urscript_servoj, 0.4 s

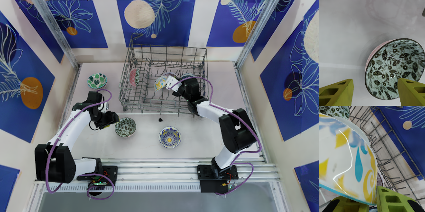R joints 24 95 53 26 -6 -45, 452 -88 195, 83 48 -29, 54 -53 66, 6. L joints -5 73 50 -53 16 -22, 240 239 105, 19 -28 -94, 26 -91 33, 45. Camera -160 -20 960, 51 1 -86, -1 -100 -1
servoj([0.4198, 1.6611, 0.9236, 0.4506, -0.1038, -0.7791]) # right
rq_move(238) # right
servoj([-0.0822, 1.2730, 0.8648, -0.9329, 0.2790, -0.3923]) # left
rq_move(130) # left

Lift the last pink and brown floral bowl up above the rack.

servoj([0.4141, 1.6716, 0.9135, 0.5154, -0.0876, -0.7946]) # right
rq_move(255) # right
servoj([-0.0689, 1.2833, 0.8239, -0.9662, 0.3207, -0.4026]) # left
rq_move(128) # left
